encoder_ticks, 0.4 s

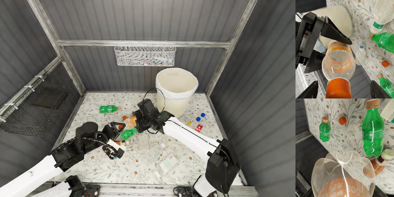R joints 42 93 78 -29 -8 104, 318 25 206, 41 58 -71, -69 -31 -65, 59. L joints -41 51 43 -18 1 108, 244 91 241, 66 -60 -45, -12 51 -85, 66. Camera -62 -59 809, 68 2 -74, 2 -100 -1
2530,3111,2933,1713,1958,3231,59,1582,2633,2533,1848,2057,3275,66

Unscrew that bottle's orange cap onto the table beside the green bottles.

2530,3111,2933,1713,1958,3230,19,1584,2631,2534,1866,2064,3282,26
